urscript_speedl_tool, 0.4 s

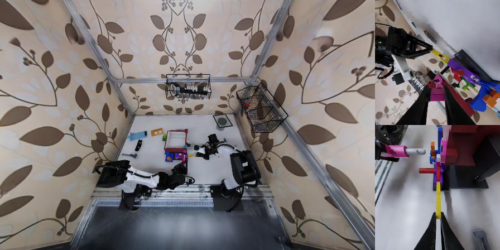R 58 826 377, -74 67 2, 3 0 100, 8. L -37 774 300, 40 35 85, -69 73 2, 27. Camera 896, -2 77 64, 100 2 0

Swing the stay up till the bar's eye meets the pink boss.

speedl(in_tool([0.098, -0.006, -0.040, -0.01, -0.63, 0.00]), a=5) # right
rq_move(255) # right
speedl(in_tool([0.000, -0.001, 0.000, 0.00, 0.00, 0.00]), a=5) # left
rq_move(255) # left
